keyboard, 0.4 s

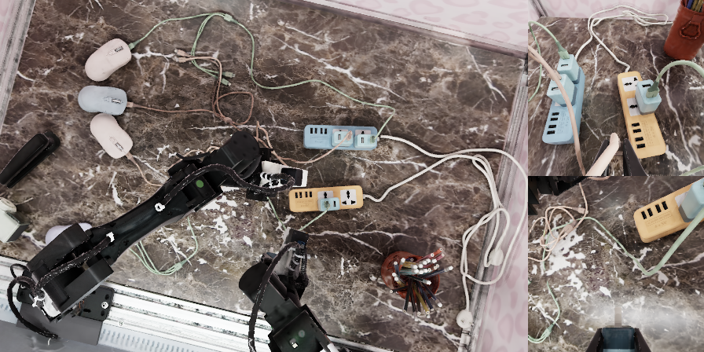R 25 1050 -126, -12 90 42, 93 25 -26, 26. L 70 1055 40, 84 53 -7, -10 3 -99, 14. Camera 1169, 1 100 4, 100 -1 0

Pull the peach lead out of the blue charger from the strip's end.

R> a30 f21 w5 i10 q10 l9 x26 L> f36 w1 e1 j4 x14
